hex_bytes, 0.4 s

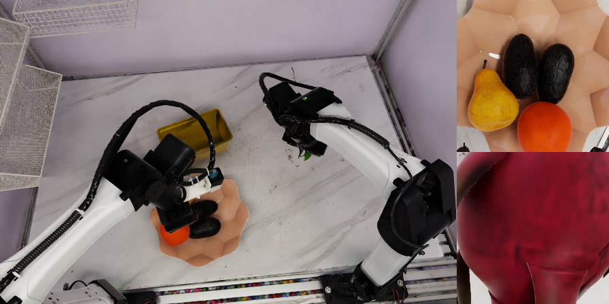R 206 709 400, 37 88 31, 84 -17 -52, 38. L -109 694 226, 19 98 10, 37 2 -93, 75. Camera 869, -1 89 46, 100 1 0

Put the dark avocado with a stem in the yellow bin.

80C8067F87FA81B7FDB638047FC8038038047FC317
